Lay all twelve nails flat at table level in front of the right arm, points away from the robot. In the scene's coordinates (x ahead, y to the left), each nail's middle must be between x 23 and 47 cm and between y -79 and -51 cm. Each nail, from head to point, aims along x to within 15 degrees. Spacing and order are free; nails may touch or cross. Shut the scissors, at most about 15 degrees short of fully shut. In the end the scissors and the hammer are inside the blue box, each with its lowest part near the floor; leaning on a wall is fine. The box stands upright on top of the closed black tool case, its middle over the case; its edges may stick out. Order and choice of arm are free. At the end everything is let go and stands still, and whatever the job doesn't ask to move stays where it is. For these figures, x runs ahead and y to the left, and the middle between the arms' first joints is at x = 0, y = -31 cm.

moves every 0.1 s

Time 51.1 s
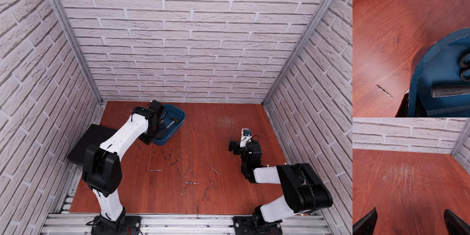C551 R598704374510538592599491493089 L472693363494597524552483584004

L456498485500489501497
L457498485500489501497
L457498487501489501497
L458497489501490500497
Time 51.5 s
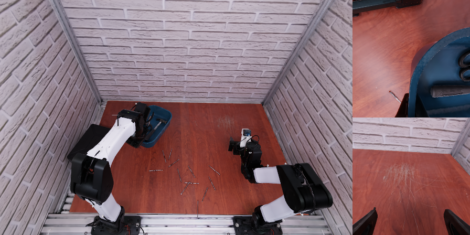C551 R598704374510538592599491493089 L458692358490597522541484590004

L458499489501490500497
L458499488501491500497
L459500487501492500497
L460500488500492500497
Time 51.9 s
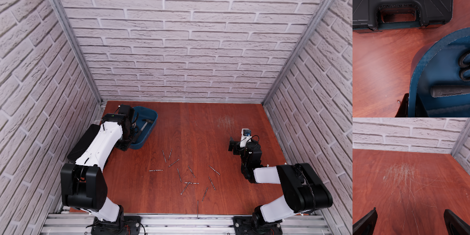C551 R598704374510538592599491493089 L444692354487597521530483594004

L461500488500492500497
L462500489500492499497
L462501487500492499497
L462500487500493499497
